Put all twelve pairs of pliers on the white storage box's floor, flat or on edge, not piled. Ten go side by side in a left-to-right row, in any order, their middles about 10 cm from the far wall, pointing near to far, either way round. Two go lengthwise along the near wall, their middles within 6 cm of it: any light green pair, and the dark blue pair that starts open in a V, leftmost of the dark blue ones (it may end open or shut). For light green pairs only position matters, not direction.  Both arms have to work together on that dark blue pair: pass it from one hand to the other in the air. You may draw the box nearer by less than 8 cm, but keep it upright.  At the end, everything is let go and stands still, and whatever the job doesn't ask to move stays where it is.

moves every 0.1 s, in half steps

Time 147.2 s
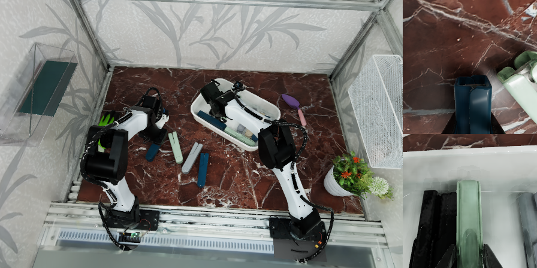C562 R535724408527575561582515445025 L458734364510599512593495465029

R490542493489500491490 L502398494
R499544490489502491490 L502386500502502500490
R503544486489502491490 L504410498504502500490
R503544488492502492490 L502438492504502500490
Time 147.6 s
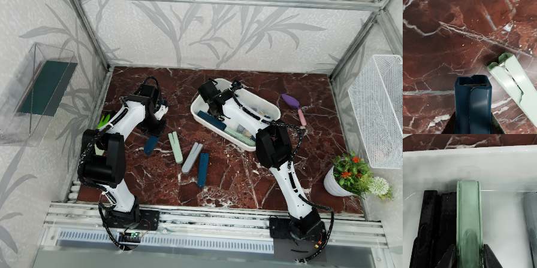C562 R534724408527575560582515444025 L458721367509599513593496465029

R505544486491500490514 L501452486
R505544486491500490505 L501448490
R505538486492500492500 L508442498502500496490
R503530486492500494495 L514442503504500494490
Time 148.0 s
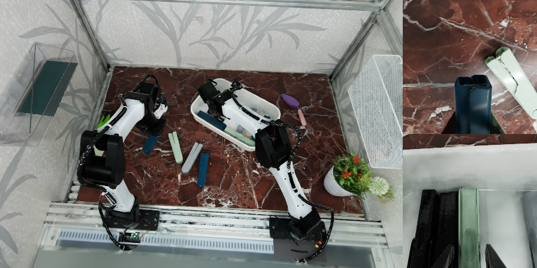C562 R534725408528575560582514444030 L458718366509599511594495465029

R503486488500500500500 L553444515499492474490
R502444492506500504500 L594446527492486454490
R493408482513494513500 L649440550488480427490
R483368477521488523500 L684440564485476407490
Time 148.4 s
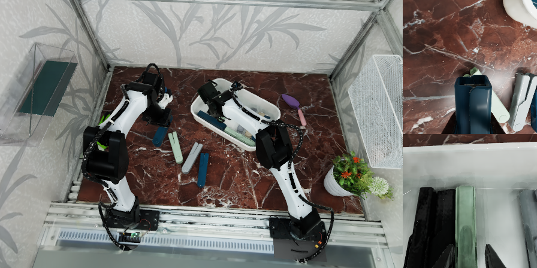C562 R535722406528575560582514444030 L471711373527595511593477472029

R463342436522470537526 L706434565486476393490
R439336407523452549526 L716422572492474382490
R423360370515434555515 L702424563494476386490
R408382357509424560500 L685432554494478392490
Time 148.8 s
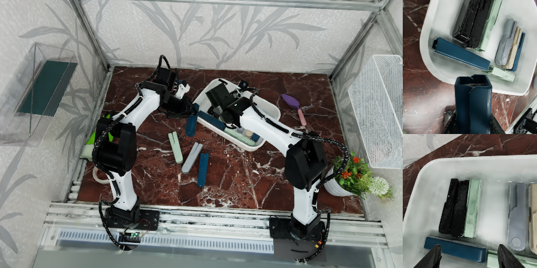C562 R530699389501572569586535463055 L500706382567573515574434488029

R411420365503424556500 L634460529488484419490
R415446374499426552500 L591476515485490441490
R433474411496442538500 L553472509490496462490
R447490439496456528500 L530472504495500476490
